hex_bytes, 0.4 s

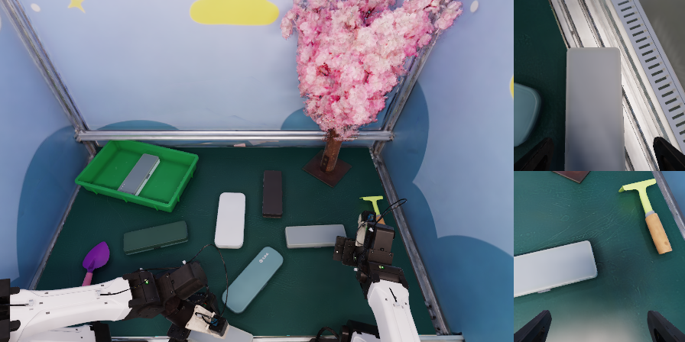R 298 791 388, 13 75 65, 98 0 -19, 92. L -110 832 176, 50 84 -22, -35 -3 -94, 92. Camera 891, 1 76 65, 100 -2 0

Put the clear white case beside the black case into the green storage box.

8008008008008008000007807FE8BE80080A7FC000
